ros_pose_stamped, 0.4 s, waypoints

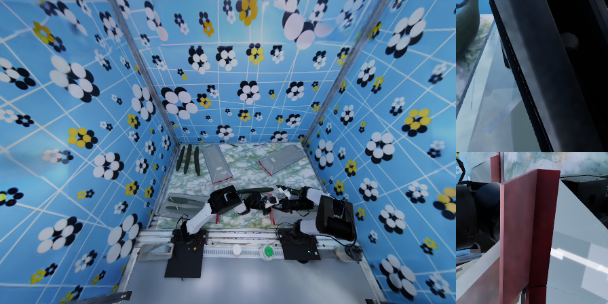R 139 -194 90, 6 90 -42, 0 -43 -91, 1. L 156 -231 24, -6 -98 -21, -100 6 1, 19. Camera -135 45 915, 65 3 -76, 1 -100 -4
right_pose: {position: {x: 0.1393, y: -0.1943, z: 0.0897}, orientation: {x: -0.844, y: 0.016, z: -0.026, w: 0.536}}
right_gripper: {position: 0.0011}
left_pose: {position: {x: 0.1564, y: -0.2307, z: 0.0244}, orientation: {x: 0.538, y: -0.563, z: 0.427, w: 0.460}}
left_gripper: {position: 0.0193}

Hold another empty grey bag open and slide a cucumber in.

right_pose: {position: {x: 0.1388, y: -0.1945, z: 0.0882}, orientation: {x: -0.845, y: 0.018, z: -0.021, w: 0.533}}
right_gripper: {position: 0.0000}
left_pose: {position: {x: 0.1572, y: -0.2423, z: 0.0298}, orientation: {x: 0.524, y: -0.552, z: 0.452, w: 0.466}}
left_gripper: {position: 0.0164}
